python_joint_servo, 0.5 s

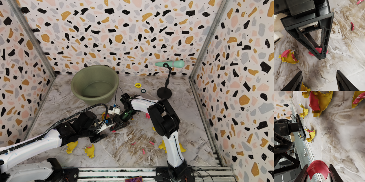R joints 36 120 82 -51 -58 -3, 227 34 75, -49 68 -54, 38 -40 -84, 36. L joints -45 65 38 -26 4 23, 200 82 108, 38 -49 -78, -90 -40 -19, 58. Camera -161 -72 876, 65 -4 -76, -2 -100 3
right.servo_j([0.630, 2.101, 1.431, -0.892, -1.006, -0.055])
right.gripper.move(0.036)
left.servo_j([-0.784, 1.128, 0.667, -0.447, 0.078, 0.394])
left.gripper.move(0.058)

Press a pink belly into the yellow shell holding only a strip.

right.servo_j([0.632, 2.101, 1.431, -0.892, -1.011, -0.057])
right.gripper.move(0.000)
left.servo_j([-0.786, 1.132, 0.680, -0.443, 0.090, 0.406])
left.gripper.move(0.057)
